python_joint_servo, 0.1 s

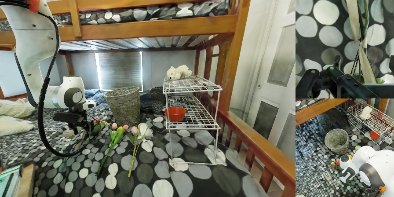R joints 16 19 23 -147 -14 168 10, 329 319 70, -1 8 -100, -66 75 7, 77. Camera 241 -387 476, 61 73 -30, 76 -64 -1
arm.servo_j([0.281, 0.332, 0.397, -2.557, -0.252, 2.924, 0.170])
arm.gripper.move(0.077)

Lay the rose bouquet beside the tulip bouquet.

arm.servo_j([0.114, 0.039, 0.616, -2.600, 0.058, 2.685, -0.071])
arm.gripper.move(0.085)
